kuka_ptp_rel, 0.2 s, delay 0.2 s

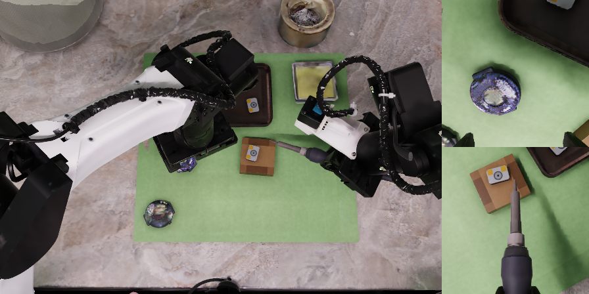R joints 21 76 46 -40 -20 -36, 237 -152 97, 19 43 -88, 87 -48 -5, 18. L joints -43 115 84 -61 1 -70, 262 51 53, -2 1 -100, 44 -90 -2, 67. Camera 0 5 859, 32 1 -95, 0 -100 -1

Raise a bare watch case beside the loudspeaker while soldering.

R: PTP_REL {A1 1.07, A2 -0.35, A3 -0.31, A4 0.17, A5 0.89, A6 0.24}
R: GRIP(0.0)
L: PTP_REL {A1 0.53, A2 -0.61, A3 -1.05, A4 0.31, A5 0.02, A6 -1.64}
L: GRIP(67.8)
